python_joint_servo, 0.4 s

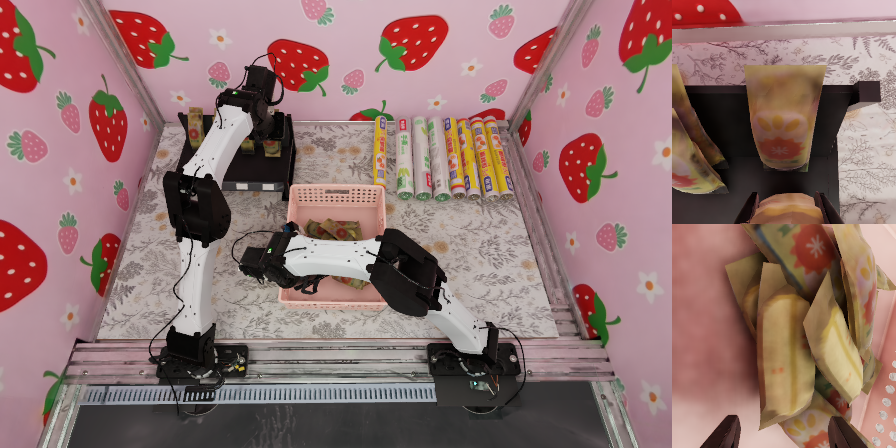R joints 72 130 104 -75 34 51, 215 38 56, 47 -33 -82, 26 -83 49, 54. L joints -15 136 137 -59 -7 -10, 564 180 157, 53 -1 -85, -5 -100 -2, 32. Camera -167 -3 889, 51 1 -86, -1 -100 -1
right.servo_j([1.259, 2.276, 1.817, -1.304, 0.593, 0.895])
right.gripper.move(0.054)
left.servo_j([-0.260, 2.375, 2.392, -1.032, -0.128, -0.170])
left.gripper.move(0.032)

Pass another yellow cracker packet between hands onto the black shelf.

right.servo_j([1.227, 2.274, 1.751, -1.222, 0.595, 0.852])
right.gripper.move(0.053)
left.servo_j([-0.251, 2.407, 2.437, -1.026, -0.125, -0.161])
left.gripper.move(0.030)
